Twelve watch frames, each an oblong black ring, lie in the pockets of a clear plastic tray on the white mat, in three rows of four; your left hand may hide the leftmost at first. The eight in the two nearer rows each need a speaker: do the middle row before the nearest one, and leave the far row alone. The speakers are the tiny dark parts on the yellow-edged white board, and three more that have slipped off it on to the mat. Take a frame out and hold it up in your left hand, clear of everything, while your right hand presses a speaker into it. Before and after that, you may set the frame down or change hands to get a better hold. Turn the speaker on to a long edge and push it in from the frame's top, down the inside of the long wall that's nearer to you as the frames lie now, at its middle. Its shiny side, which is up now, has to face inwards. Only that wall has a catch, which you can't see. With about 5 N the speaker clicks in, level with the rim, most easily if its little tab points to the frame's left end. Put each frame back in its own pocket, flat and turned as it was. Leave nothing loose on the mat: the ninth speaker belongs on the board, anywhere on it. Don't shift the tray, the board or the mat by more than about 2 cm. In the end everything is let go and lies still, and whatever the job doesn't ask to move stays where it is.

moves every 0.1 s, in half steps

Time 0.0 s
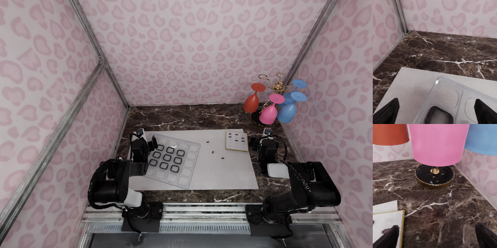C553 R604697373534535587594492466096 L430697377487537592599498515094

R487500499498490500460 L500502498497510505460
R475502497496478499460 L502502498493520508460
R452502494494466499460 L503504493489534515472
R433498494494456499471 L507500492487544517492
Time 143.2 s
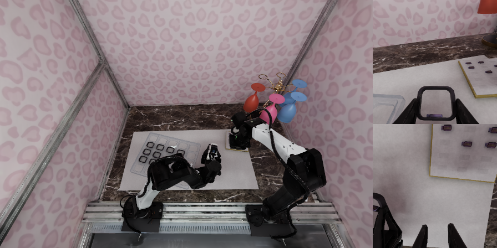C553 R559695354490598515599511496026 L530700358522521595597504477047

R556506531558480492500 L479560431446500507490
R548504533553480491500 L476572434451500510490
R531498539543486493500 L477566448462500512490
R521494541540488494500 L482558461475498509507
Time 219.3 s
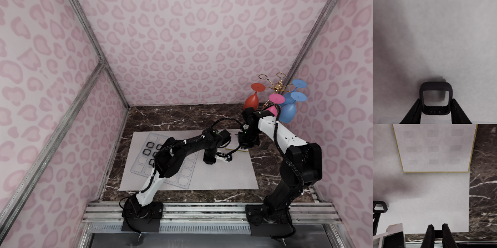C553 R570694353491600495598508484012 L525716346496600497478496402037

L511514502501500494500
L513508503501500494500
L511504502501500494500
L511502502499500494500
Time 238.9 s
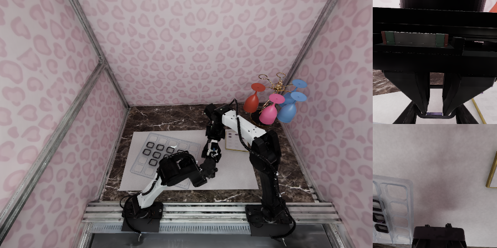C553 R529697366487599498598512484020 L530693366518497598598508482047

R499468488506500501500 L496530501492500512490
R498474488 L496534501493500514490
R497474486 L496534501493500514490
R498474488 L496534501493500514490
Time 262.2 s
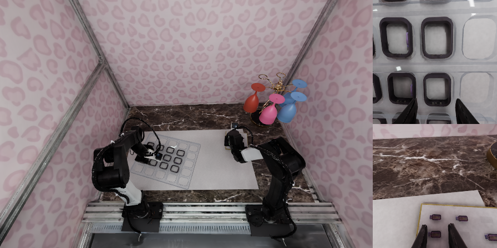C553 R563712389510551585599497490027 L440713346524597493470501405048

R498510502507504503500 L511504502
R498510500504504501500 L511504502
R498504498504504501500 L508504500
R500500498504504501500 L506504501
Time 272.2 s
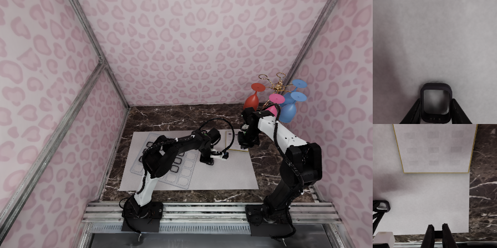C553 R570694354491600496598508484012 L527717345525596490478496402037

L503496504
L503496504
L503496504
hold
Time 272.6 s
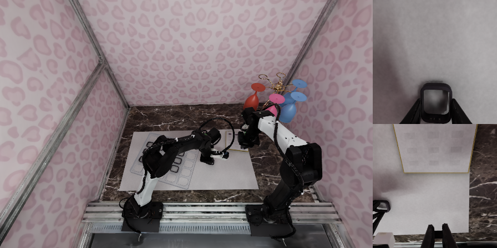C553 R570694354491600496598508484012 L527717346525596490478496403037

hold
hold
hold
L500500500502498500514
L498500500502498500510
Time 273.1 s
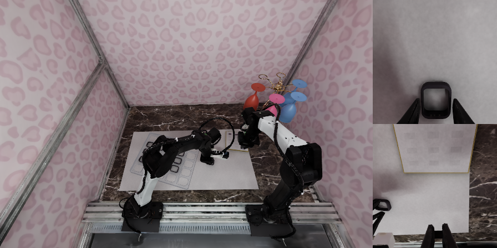C553 R570694354491600496598508484012 L527717346525596491478496403045

L498500500500498500505
hold
hold
hold
hold
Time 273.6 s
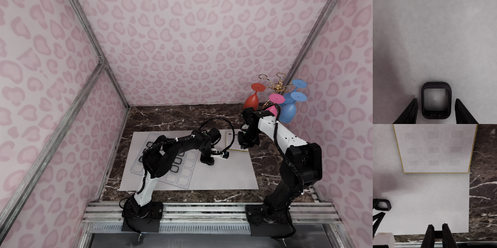C553 R570694354491600496598508484012 L527717346525596491478496403047

L498490498500500500510
L498480498500500500510
L498476498503490495525
L500472502508480488519
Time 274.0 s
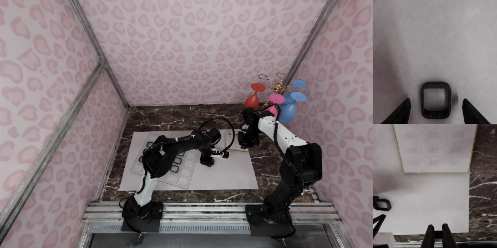C553 R570694354491600496598508484012 L527717345525596491480496402070

L500468502512468479510
L508460509517460474500
L518454517522454469500
L525454523524452466500
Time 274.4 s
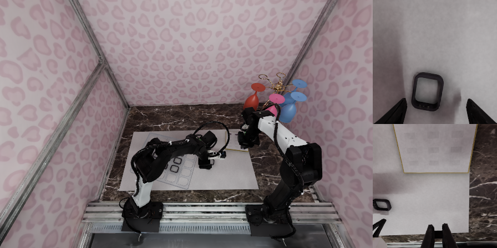C553 R570694354491600496598508484012 L525716343533594499497500400075

L524456526523450464500
L522456528523448464500
L523454530525448464500
L523450532527446464500
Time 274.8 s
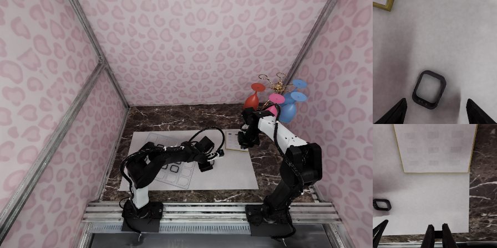C553 R570694354491600496598508484012 L525714342542589515520507402075

L523448532527446462500
L523448532527446462500
L521446532527444462500
L523446530526444460500
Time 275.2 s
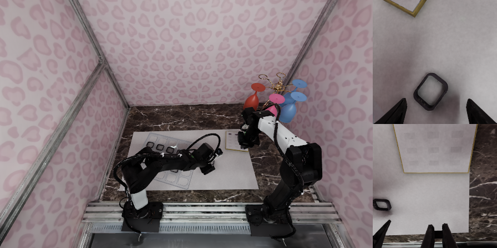C553 R570694354491600496598508484012 L526713342547582532543511410075

L520450526526444460500
L520454526528444459500
L518456527528442459500
L516456527528442459500
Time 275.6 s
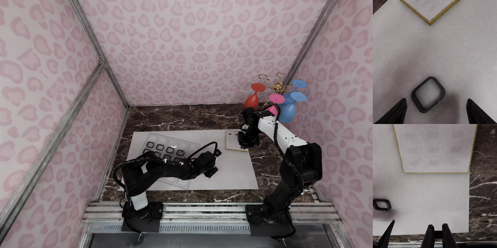C553 R570694354491600496598508484012 L528712341548572550563512423075

L510462529526440460500
L504472528524440460500
L498482527523438463500
L494484528523438464500
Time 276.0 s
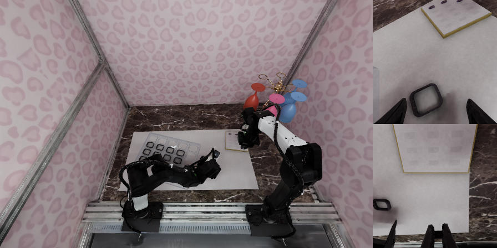C553 R570694354491600496598508484012 L530711342543561567580508441075

L492480528525438462500
L489478527525440462500
L489474525523444464500
L493470524524448466500
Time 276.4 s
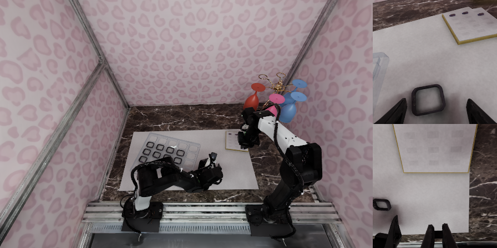C553 R570694354491600496598508484012 L529713343532551580592502462075

L494478522517460476500
L494490520513472485500
L491494516511482492500
L492500512508486498500
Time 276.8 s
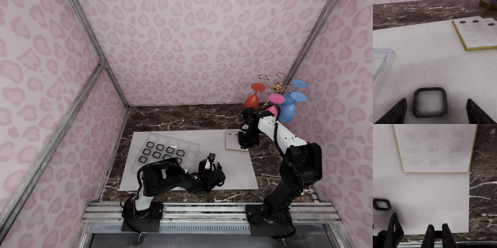C553 R570694354491600496598508484012 L528714344526546585596498471075

L494502511508490498500
L494504509506490501500
L494506509506492501500
L494504509506492501500
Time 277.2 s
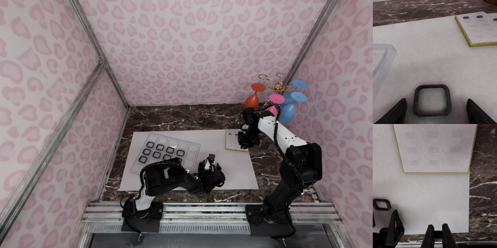C553 R570694354491600496598508484012 L527716344524547585596500472075

L496502509506492501500
L496500509506492501500
L496500509506492501500
L496496509508492500500
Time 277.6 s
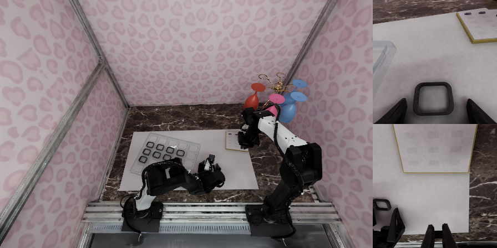C553 R570694354491600496598508484012 L527718344524548585596501473075

L496496509508492500500
L496496509506494501500
L495496507506494501500
L497496507506494501500
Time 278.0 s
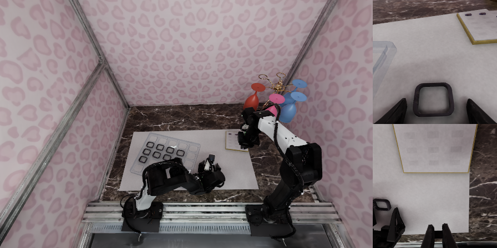C553 R570694354491600496598508484012 L527718344523547585596501473075

L497496507506494501500
L497496507504496501500
L496496503
L498496502
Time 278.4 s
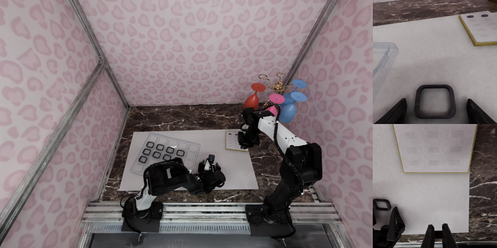C553 R570694354491600496598508484012 L527718345522546586597501475075

hold
hold
hold
hold
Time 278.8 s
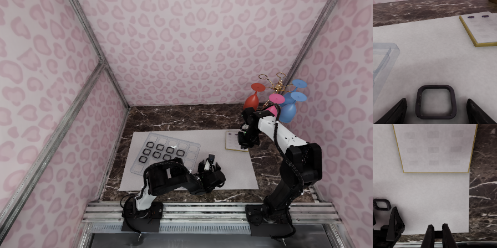C553 R570694354491600496598508484012 L526718345521545587597501475075

L500498500500500500460
L500498500500500500460
L500498500500500500460
L500498500500500500460
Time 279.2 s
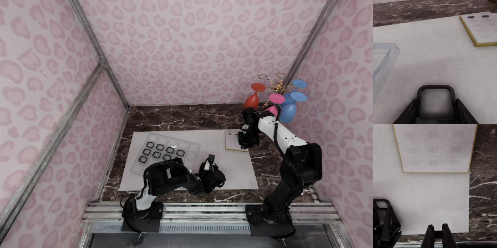C553 R570694354491600496598508484012 L526718345521545587597501475047

L502498500500500500460
L500498500500500500460
L500476500
L500454500
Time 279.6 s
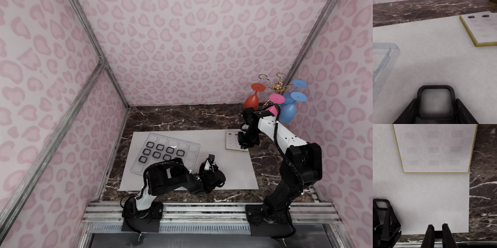C553 R570694354491600496598508484012 L526718345521545587597502475047

L503428516510498500490
L507404531522498497490
L507418531522498497490
R485496505 L504432548530498498490
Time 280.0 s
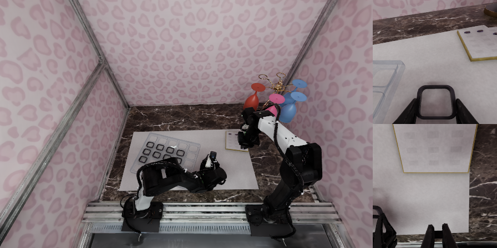C553 R570694354491600496598508484012 L527708347520540589597506475047

R471492510500500502490 L508436568536496497490
R468492513 L510442565535498493490
R446486524 L510456565538498494490
R427486530500500502490 L513456563540500496490
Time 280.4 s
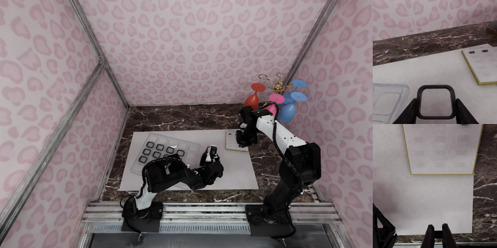C553 R566692356491600498598509484012 L528703357519525595597510478047

R428490527 L515456554538500494490
R425490524 L514454546535500493490
R425488524496504501490 L511452534532502489490
R414486528 L510456530532502489490
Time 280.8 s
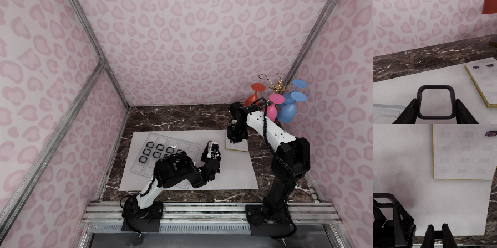C553 R554689361490599500598510485012 L529700364518511598597513481047

R436494517 L506466521525502491490
R438496515494504501490 L505472513517502492490
R436496516492504502490 L505476505511504494490
R425492522494502501490 L505480503507504492490
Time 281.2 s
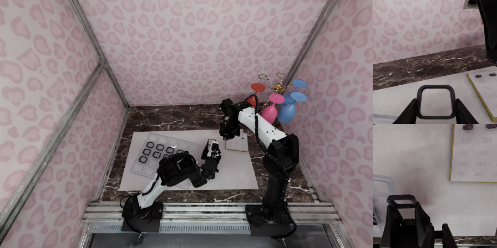C553 R545687366489599501598511485012 L529698366517503598598514483047

R418502517 L504488501505504495490
R426510505494500499490 L504492501503504495490
R439516501492502500490 L502494502503504495490
R459514498494502499490
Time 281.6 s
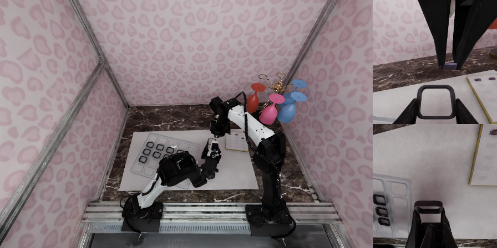C553 R534687368488599501598512486012 L529696366517501599598511483047

R472522494494502499490
R480528490 L504504499
R479534488 L504506499
R479536486496500501490 L502504500
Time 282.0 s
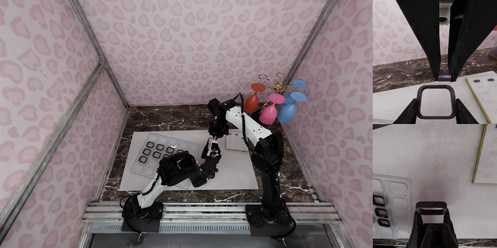C553 R533689367489599499598510484012 L530696366518501598598511482047

R480530492
R480522494
R479514498
R478510494
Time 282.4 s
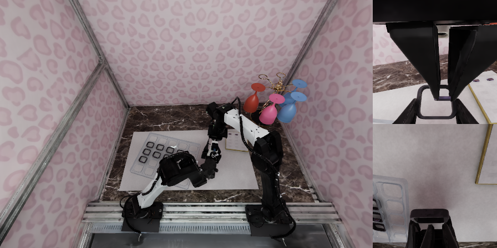C553 R532695366490600497598509484012 L530696366519501598598511481047

R480504494503498505490
R481496496503498505490
R484490499505500505490
R484486499505500505490
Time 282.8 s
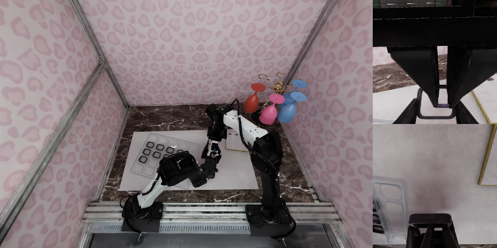C553 R532696366490599497598509484012 L530696366519501598598511481047

R485488497503498505490
R485488497
R485488495
R487490497
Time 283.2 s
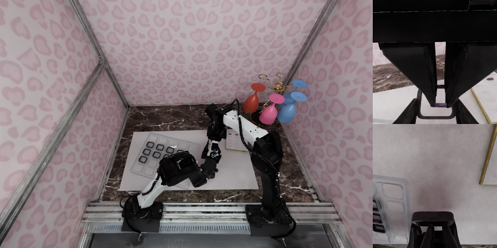C553 R531696365490599498598510484012 L530697366519501598598511481047

R489490498
R494494501
hold
hold
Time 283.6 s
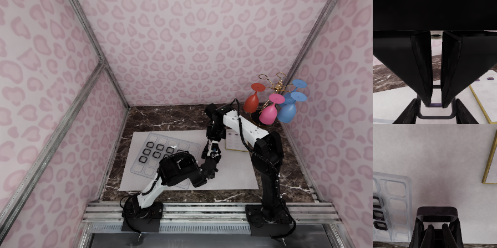C553 R530695365488599498598511485012 L530697366519501598598512481047

hold
hold
R499500504
R499500504
R499500504
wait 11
R500514500498502498490
R502522500495502497490
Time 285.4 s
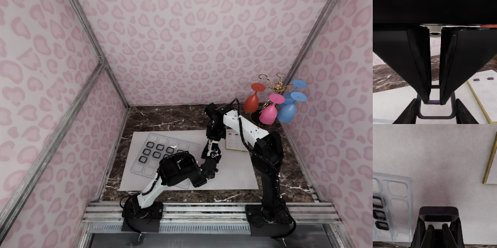C553 R529694365488599499598512485012 L530697366519501598598512481047

R502528498495500495490
R502532498493500495490
R504532497493500495490
R503530495493500495490
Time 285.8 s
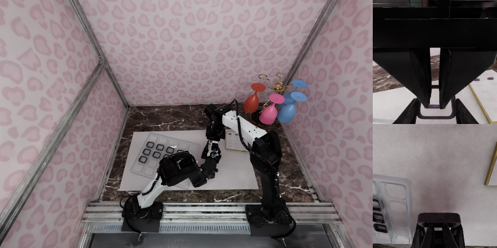C553 R529697366488599498598511484012 L530697366519501598598512481047

R503528495493500495490
R505528493492500493490
R505530493492500493490
R505530493492500493490
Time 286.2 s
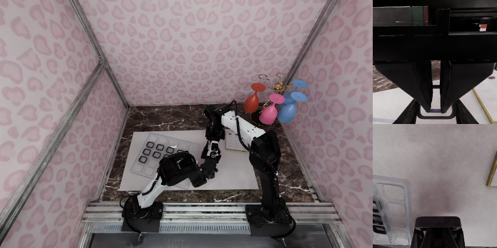C553 R529698365489599496598510484012 L529697366518502598598512482047

R505528495492500493490 L502496498
R507528494492500493490 L504496497
R506526501495500495490 L504496497
R506524507497500496490 L502496500
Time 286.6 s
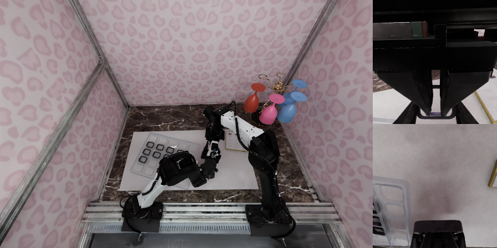C553 R529700365489599495598510484012 L529697366518502598597513482047

R506524511500500498490 L502494500
R504524509 L502494500
R502526512 L502494500
R503530514 L500494500
R505530513 L500494500
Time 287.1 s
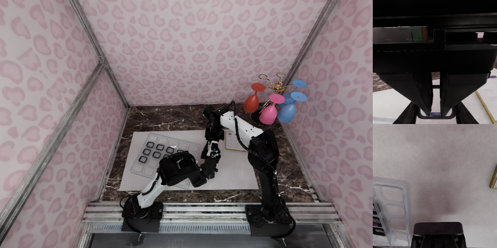C553 R529700366489599495598510484012 L529698366518502598598513482047

R504528511 L502494500
R504526511 L502494500
R506526511 L502494500
R506526511 L502494500
R504526511 L502494500
R504526509 L502494500
R506520507 L502494500
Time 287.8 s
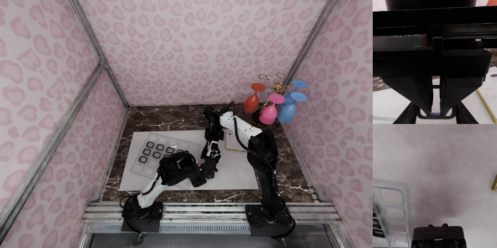C553 R528702366489599494598510484012 L529698367517503598597514482047

R506514507 L504490499
R507512505 L504488499
R507512505 L504488499
R507510505 L504488499
R507510505 L504488499
R507510505 L504488499
R507510505 L504488499
R507510505 L504488499
R507510505 L504488499
R507510505 L504488499
R507512505 L504490499
R507502496501500496514 L504490499
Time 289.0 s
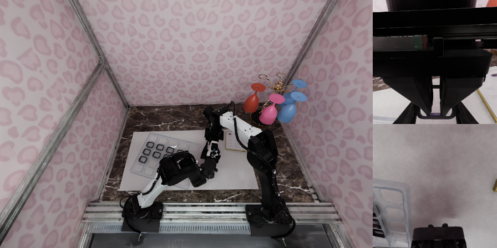C553 R528702366488599494598511484013 L529699367517503598597514482047

R508490488501500496510 L504490499
R508492488501500496507 L504490499
R508492488 L504492499
R508492488 L504492499
